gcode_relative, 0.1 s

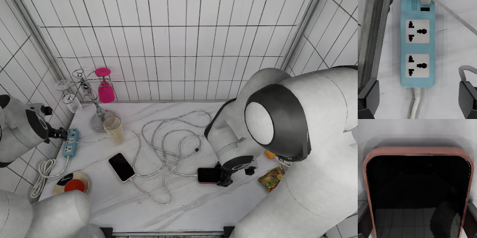R 271 -224 14, 1 30 -95, -100 2 -1, 72. L 386 495 148, 25 3 -97, 15 -99 0, 65. Camera -111 -49 892, 63 0 -78, -1 -100 -1

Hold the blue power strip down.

T1 G91 G1 X0.0 Y0.0 Z0.0 A0.0 B0.0 C0.0 S31.9
T2 G91 G1 X0.0 Y0.0 Z0.0 A0.0 B0.0 C0.0 S65.0
